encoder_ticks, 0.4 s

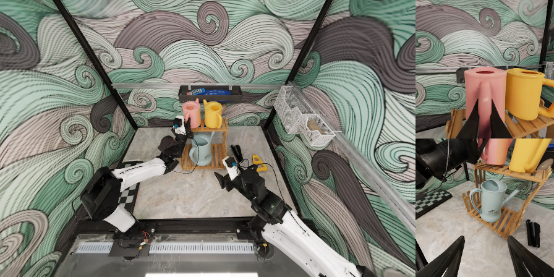R joints 40 37 36 -21 2 1, 219 -131 243, 74 56 -38, 61 -79 0, 70. L joints -38 98 62 55 -23 8, 439 44 362, 92 -24 30, -25 -97 -1, 13. Camera -55 -60 795, 65 0 -76, 0 -100 0
2501,2469,2456,1808,2073,2060,70,1611,3161,2756,2669,1792,2142,13

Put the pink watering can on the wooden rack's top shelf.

2501,2469,2456,1808,2073,2060,70,1616,3163,2740,2689,1788,2141,0
